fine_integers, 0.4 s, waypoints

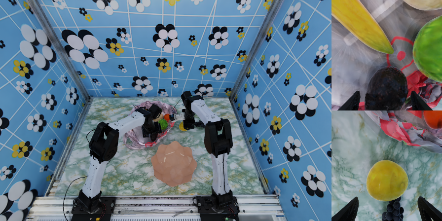R 446 -187 81, 15 2 -99, 99 3 15, 86. L 388 26 37, 11 -16 -98, 20 -96 18, 72. Camera -116 -48 888, 64 0 -77, 0 -100 0
44649,-18652,8090,21231,21815,1785,8615,38822,2618,3747,29519,3086,1436,7239

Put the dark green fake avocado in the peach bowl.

42801,-18695,11877,23639,19385,2470,8672,38867,2505,2974,29510,3105,1495,7126
